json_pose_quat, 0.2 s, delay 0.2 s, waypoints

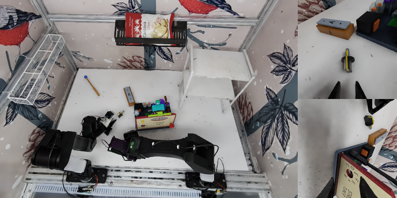R 191 75 107, 69 8 -72, 68 26 68, 38. L 305 210 45, 75 -47 -46, -60 -78 -19, 21. Camera -108 -19 932, 54 2 -84, 4 -100 0
{"right": {"position": [0.191, 0.075, 0.107], "rotation": [0.272, 0.552, 0.745, 0.256], "gripper": 0.038}, "left": {"position": [0.305, 0.210, 0.045], "rotation": [0.089, 0.793, -0.319, 0.511], "gripper": 0.021}}

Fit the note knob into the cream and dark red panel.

{"right": {"position": [0.192, 0.075, 0.107], "rotation": [0.276, 0.554, 0.743, 0.255], "gripper": 0.039}, "left": {"position": [0.307, 0.212, 0.041], "rotation": [0.083, 0.797, -0.316, 0.508], "gripper": 0.020}}
